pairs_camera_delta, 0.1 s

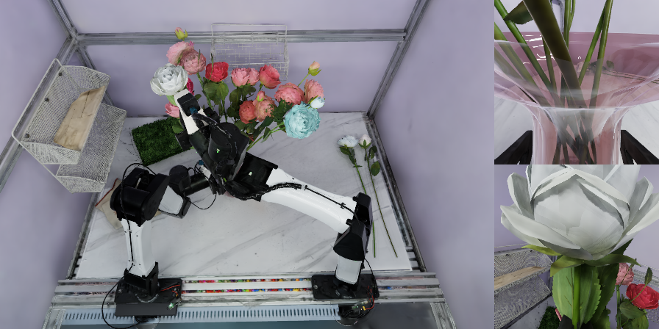R -152 -136 680, -56 -76 31, 83 -52 21, 1. L -59 17 1029, 90 -36 25, 44 74 -51, 77. Camera 994, -1 -56 -83

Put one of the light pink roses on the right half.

R: position x=+25 y=+30 z=-18 rotation rx=-5.5 ry=-5.2 rz=+0.7 grip=-1 | L: position x=+0 y=+0 z=+0 rotation rx=+0.0 ry=+0.0 rz=+0.0 grip=-7
